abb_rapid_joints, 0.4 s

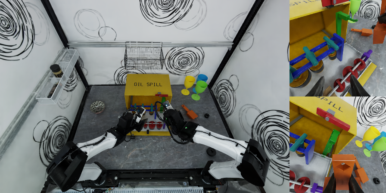R joints 46 78 51 -13 43 0, 331 -114 212, 89 -4 -46, 18 -89 43, 22. L joints -36 76 33 18 5 3, 310 58 163, 67 -61 -42, -67 -74 -1, 43. Camera -119 63 901, 64 -2 -77, -1 -100 1
T_ROB_R: MoveAbsJ [46.5,77.6,51.2,-12.6,43.0,0.0], vmax, fine, tool0;
T_ROB_R: g_MoveTo 21.6;
T_ROB_L: MoveAbsJ [-35.8,76.1,32.9,18.2,5.4,2.6], vmax, fine, tool0;
T_ROB_L: g_MoveTo 42.8;

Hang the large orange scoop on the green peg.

T_ROB_R: MoveAbsJ [48.2,84.1,43.5,17.0,47.2,12.6], vmax, fine, tool0;
T_ROB_R: g_MoveTo 9.6;
T_ROB_L: g_MoveTo 42.6;
